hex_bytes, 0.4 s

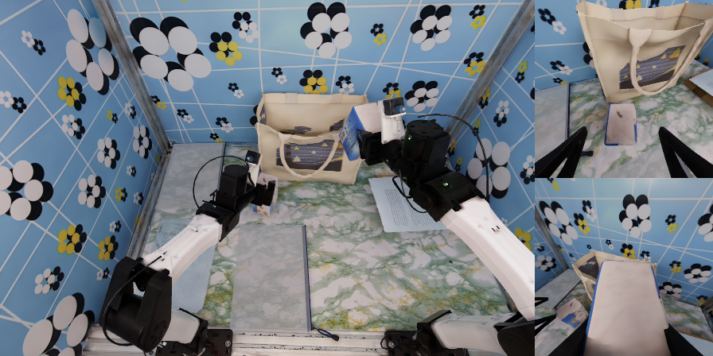R 232 491 523, -25 22 94, 96 -3 26, 55. L -51 682 528, 35 46 82, 92 0 -39, 92. Camera 893, -3 79 61, 100 4 0

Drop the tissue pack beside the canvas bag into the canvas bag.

9208077E37AC8308137BE7297FA86B8037ED800008
